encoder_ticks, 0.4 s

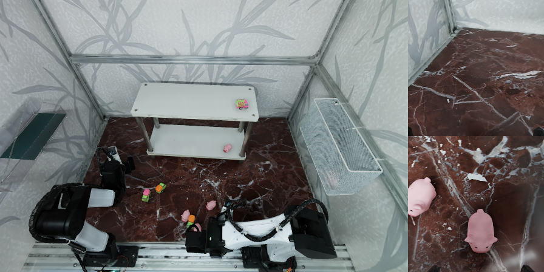R joints 87 81 46 -64 33 108, 103 -133 72, 53 -18 -83, -32 -95 1, 59. L joints -1 91 21 51 -22 -3, 385 355 98, 89 34 -30, 34 -94 -6, 91. Camera -110 -52 894, 62 0 -78, 1 -100 0
3036,2971,2570,1315,2425,3276,59,2041,3078,2290,2625,1799,2012,91

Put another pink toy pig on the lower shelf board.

2969,2972,2490,1469,2436,3169,60,2041,3078,2290,2625,1799,2012,91
